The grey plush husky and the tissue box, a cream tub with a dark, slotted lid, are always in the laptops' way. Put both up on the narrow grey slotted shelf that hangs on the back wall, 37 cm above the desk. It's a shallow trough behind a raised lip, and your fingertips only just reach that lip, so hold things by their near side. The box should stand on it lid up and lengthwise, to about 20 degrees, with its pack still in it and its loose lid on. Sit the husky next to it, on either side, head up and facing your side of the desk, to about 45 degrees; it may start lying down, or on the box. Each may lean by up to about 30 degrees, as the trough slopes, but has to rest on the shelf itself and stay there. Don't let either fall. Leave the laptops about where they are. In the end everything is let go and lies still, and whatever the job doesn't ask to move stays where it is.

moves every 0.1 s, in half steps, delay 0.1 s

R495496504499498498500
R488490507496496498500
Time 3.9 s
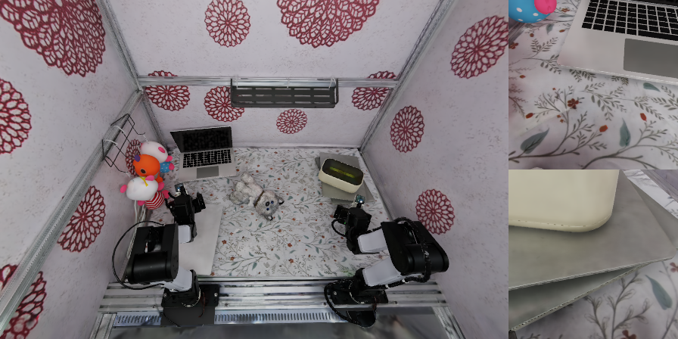C551 R612715366541539582591488461093 L426705374476545586596497529093

R472476516491490492494
R458458527489484489494
R444444538485480484491
R441448535477480480494
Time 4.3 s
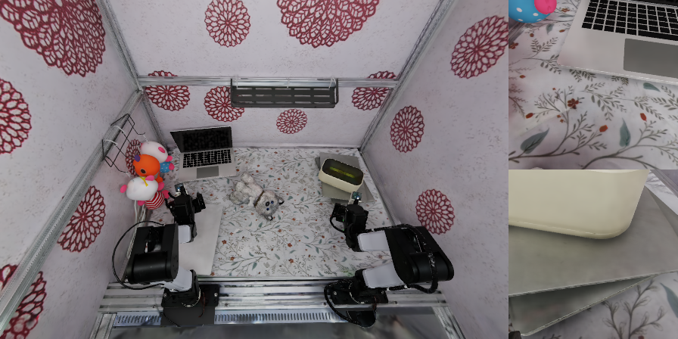C551 R607711369536540584593485467087 L426705374476545586596497529093

R442456530466478476492
R444460526461474472495
R450460524457470467500
R453462521453464463500
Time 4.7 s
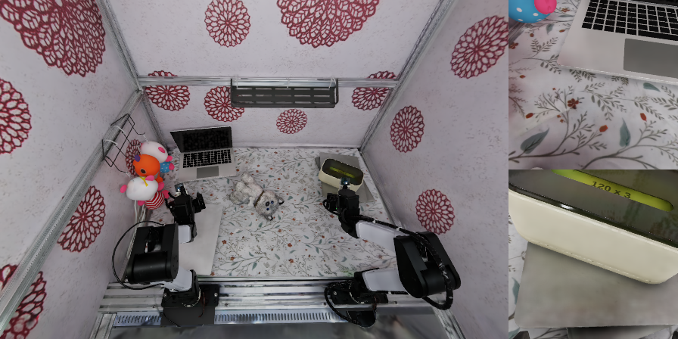C551 R596701377529546584595473482079 L426705374476545586596497529093

R463466518447456460500
R469476516441448457500
R486492508435442455500
R499500498432438451500
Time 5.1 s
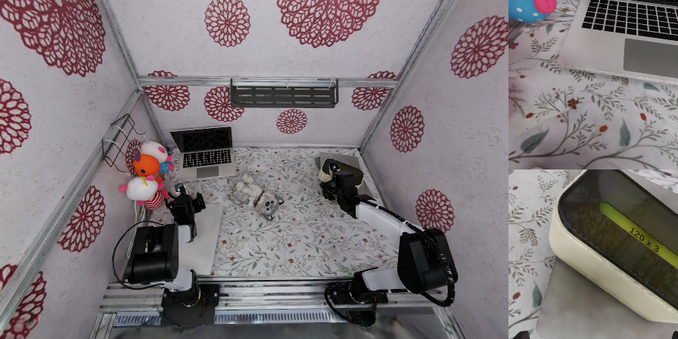C551 R590691384521557579589456508079 L426705374476545586596497529093

R519504488429438451500
R525502480429436451500
R526502472432436454500
R527500466436438456500
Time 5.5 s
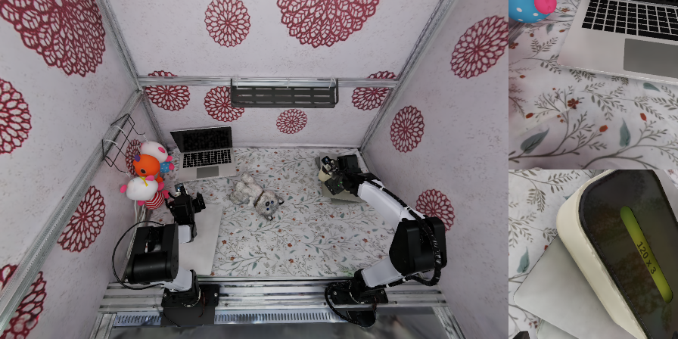C551 R593688386517574565570445545079 L426705374476545586596497529093

R522502463442444464500
R517500464448452469500
R513502467460464478500
R511504471469474483500
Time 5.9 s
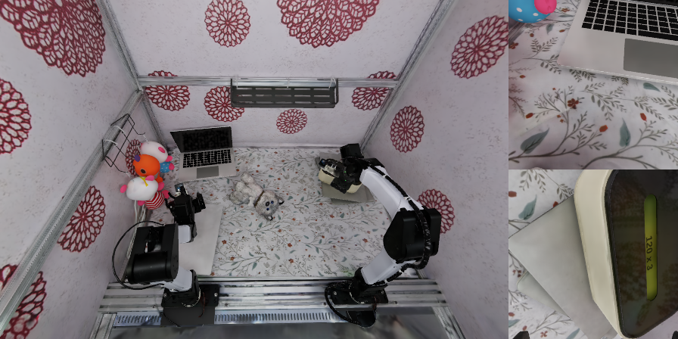C551 R597685385516585551546448572079 L426705374476545586596497529093

R509506475477484490500
R508504484485492494500
R507502489490496497500
R507500492493498498500
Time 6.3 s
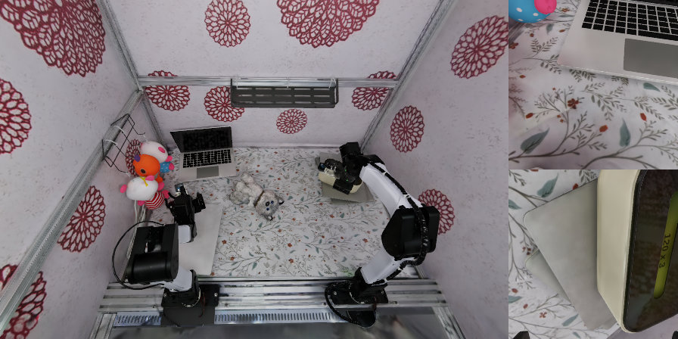C551 R597686382516588544537453580079 L426705374476545586596497529093

R506498495
R505498496
hold
hold
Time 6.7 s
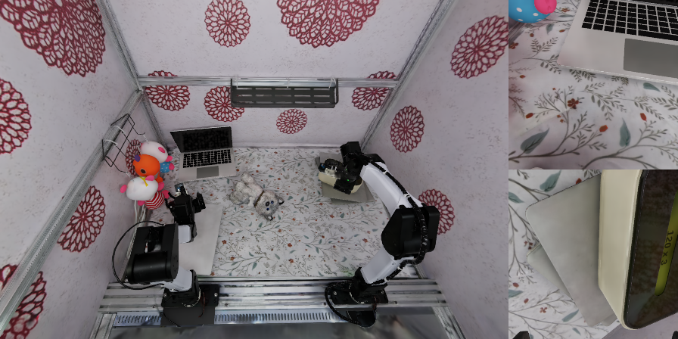C551 R598685382517589543536454581079 L426705374476545586596497529093

hold
hold
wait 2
R507518525
R512536549
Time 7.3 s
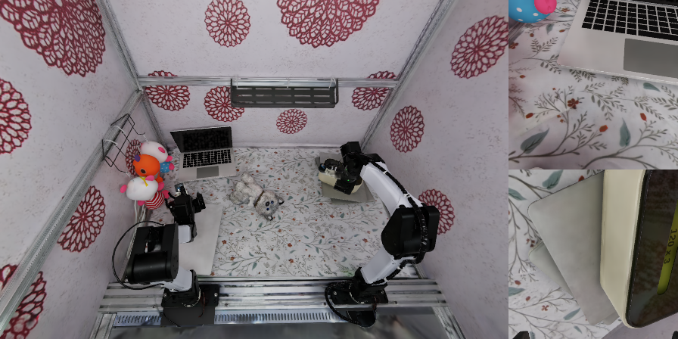C551 R598686381517589542535455582079 L426705374476545586596497529093

R511536550
R511540557507498502500
R508534562510498503500
R507524558511498504500
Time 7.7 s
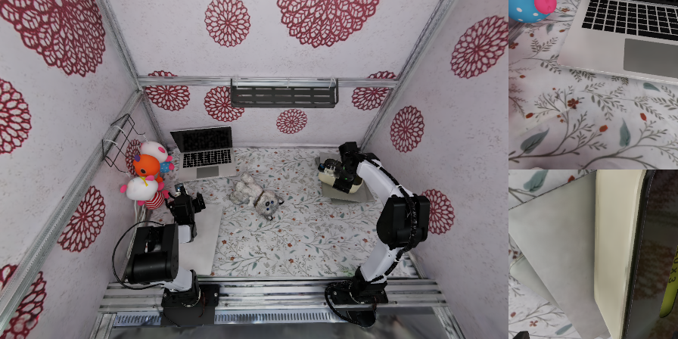C551 R601693387518590539536457583079 L426705374476545586596497529093

R506530556508498504500
R505528549508496504500
R501522544507496502500
R501524537507496502500
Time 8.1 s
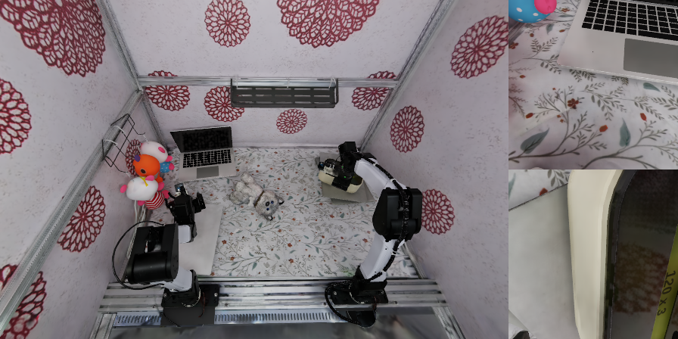C551 R603699395517590541536456582079 L426705374476545586596497529093

R500522530507498502500
R500520526507498502500
R499516518
R498518514
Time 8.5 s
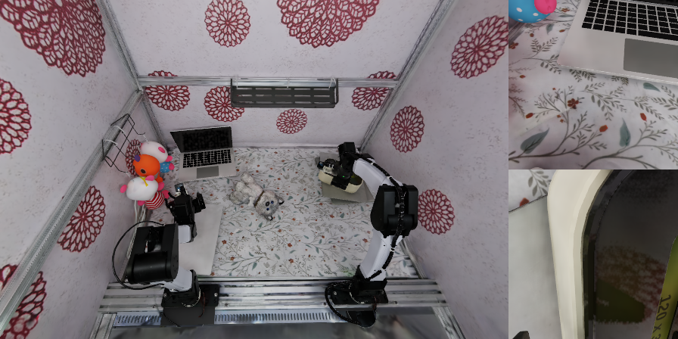C551 R604702398517589542536454581079 L426705374476545586596497529093

R499520511
R499524508
R499528508
R499528506
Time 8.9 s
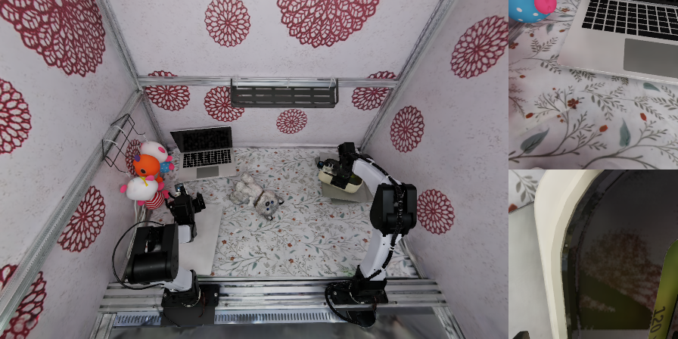C551 R604703400517588544536453581079 L426705374476545586596497529093

R497526502
R497520500
R496518498
R496518495
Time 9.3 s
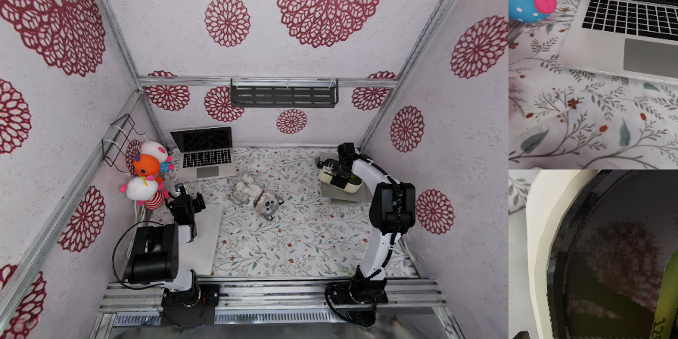C551 R605704402517588545536452580079 L426705374476545586596497529093

R496518495
R496518495
R496516495
R498516494
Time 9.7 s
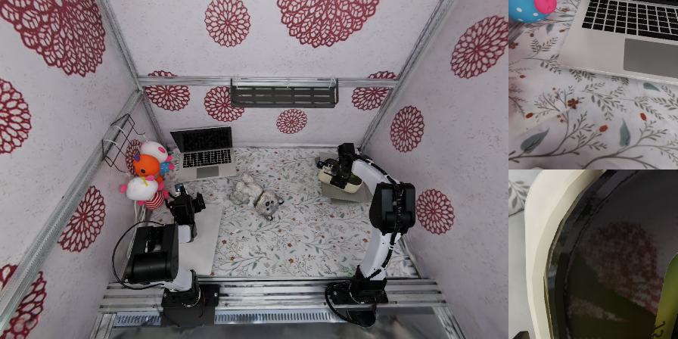C551 R605705402517588545536452580079 L426705374476545586596497529093

R498514491
R497514490494498502500
R497514490493498501500
R499514488493500501460
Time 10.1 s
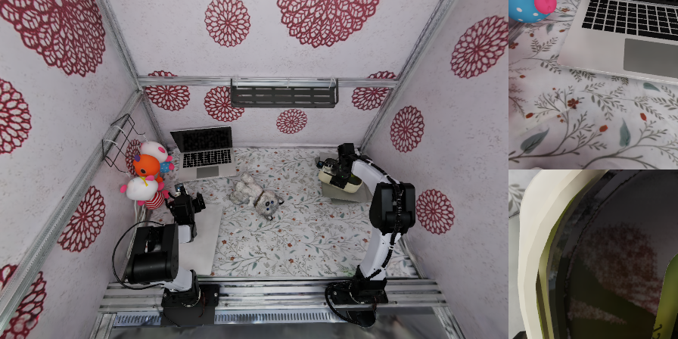C551 R605705403517587546536451579079 L426705374476545586596497529093

R499514488494500502460
R499514488493500501460
R497510487493500501460
R496510485493500501460
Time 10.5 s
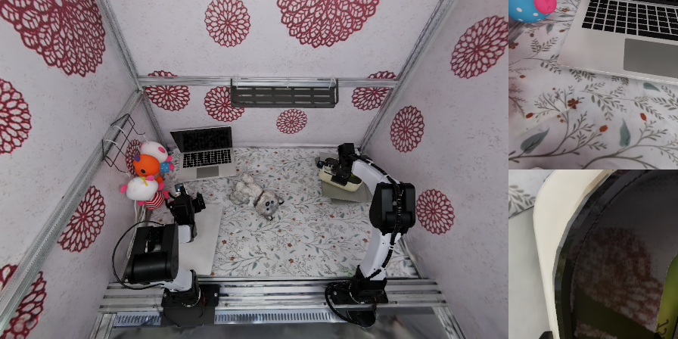C551 R605705403516587547536451579052 L426705374476545586596497529093

R497510487493500501460
R497510487493500501490
R497510487493500501490
R497510487494500502490
R497510487494500502490
R497510487494500502490
R496510488494500502490
R496510488493500501490
R497510487493500501490
R497510487493500501490
R496508488494500502490
R497508490494500502490
R497496490 L518490504502504493500
R497484490 L536480507503510485500
R493452488496498501490 L582450520511522466500
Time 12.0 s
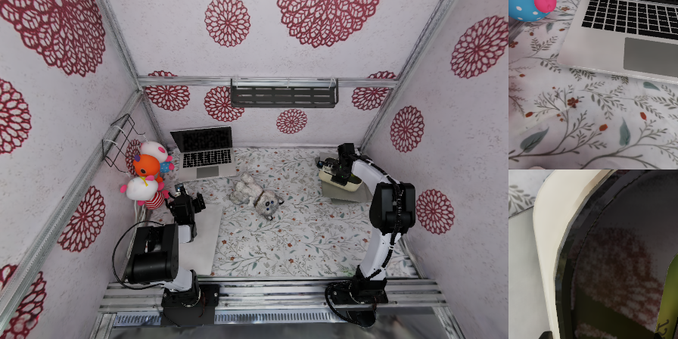C551 R605705403516587547536451579052 L426705374477546586596496528093

R489422486497496500490 L620416531518532448500
R456394476502476499490 L649388542523540434500
R428368469512460499490 L660380540521544428500
R395344462522440496490 L663386531514546426500
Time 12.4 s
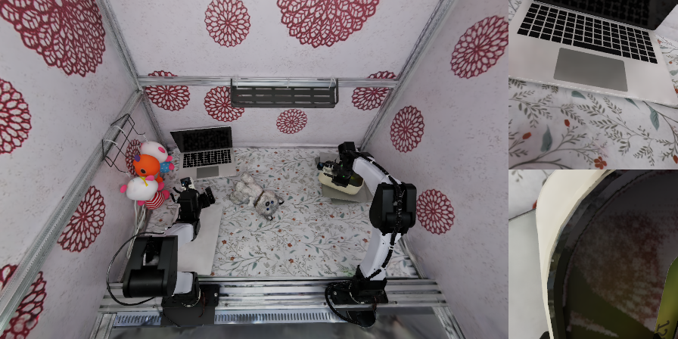C551 R603703398514591538536460584051 L440696377496542591596477515093

R374322461532430498490 L664388522508548425500
R369312468541426501490 L663384515502550425500
R374316471542426503490 L665378511499552427500
R389330474540432502490 L671384502492556428500
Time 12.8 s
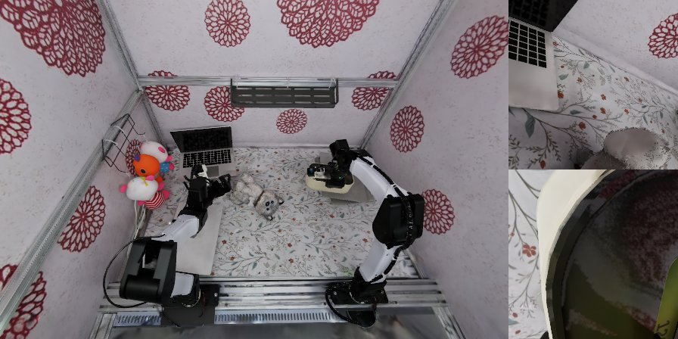C551 R583689385498593536503464593050 L468677383534530589580441489093

R396338480540436502490 L675398494483558432500
R410342491542446505490 L678422481470562435500
R422346497543454507490 L678434471461564439500
R444360506543468510490 L662454461452562448500
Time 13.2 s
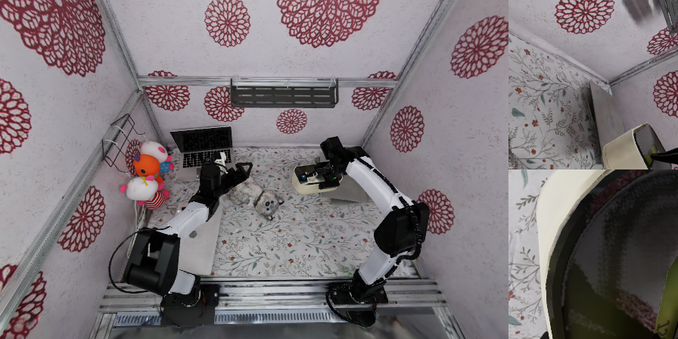C551 R569681378487593533477465591050 L492663383563519576555420475093

R460372513543478510490 L649470453449558456500
R475386520541486511490 L620484453452550467500
R482392526543492510490 L600492456455542474500
R483392531544494511490 L568492467465530481500
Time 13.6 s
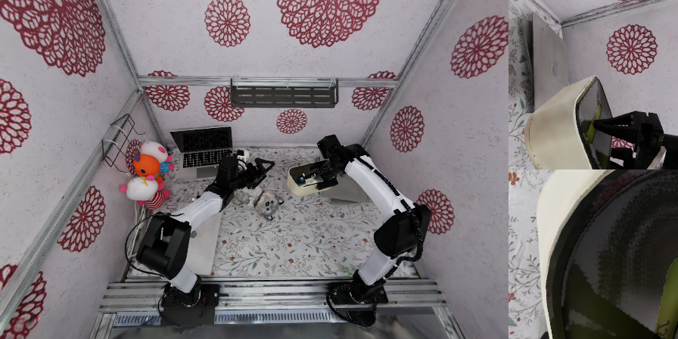C551 R563676375482593531466465587050 L515659378585517550528406483093

R483390533544496511490 L549488475476522486500
R483390533544496511490 L529484485487514490500
R483392533544498511490 L518482491494510492500
R484400532541498511490 L512482496498508494500
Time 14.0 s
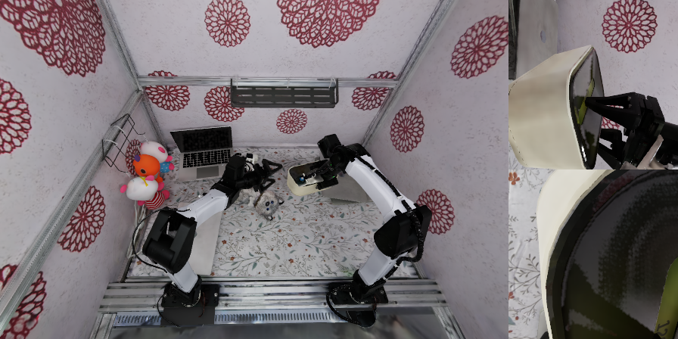C551 R563674375481593532465463586050 L523660374591517537520402496093

R489424529535500509490 L510482497500506497500
R495456526522500506490 L510482500502504496500
R497488522511502501490 L508482501
R498504517 L507486499
